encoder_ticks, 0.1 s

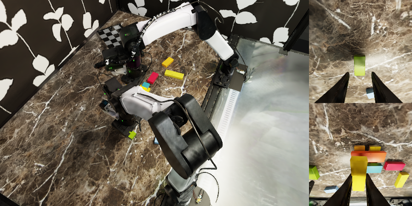R joints 46 131 118 -77 1 44, 320 7 73, 0 -1 -100, -1 -100 1, 28. L joints -26 90 56 -47 -3 -17, 265 183 50, 14 -3 -99, -16 -99 1, 50. Camera 27 455 740, 24 -51 -83, -91 -42 0
2566,3544,3394,1174,2061,2554,28,1753,3071,2681,1509,2015,1858,50

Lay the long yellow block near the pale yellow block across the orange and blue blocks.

2560,3549,3405,1168,2056,2537,16,1750,3068,2683,1509,2004,1854,50
